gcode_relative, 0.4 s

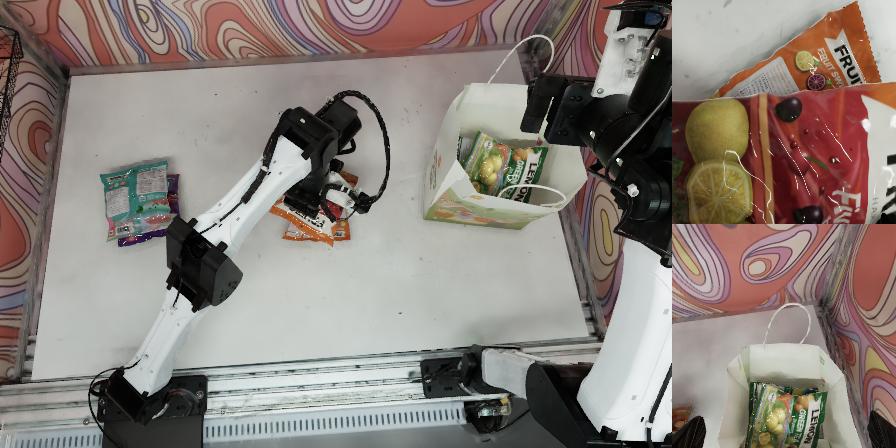R 326 -350 445, 80 -13 -58, -17 -99 0, 93. L 362 -22 77, 1 2 -100, -86 50 0, 77. Camera 31 -43 890, 31 -2 -95, -7 -100 0

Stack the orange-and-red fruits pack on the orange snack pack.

T1 G91 G1 X0.0 Y0.0 Z0.0 A0.0 B0.0 C0.0 S94.0
T2 G91 G1 X0.1 Y0.0 Z-0.1 A-0.1 B-0.1 C0.0 S75.0
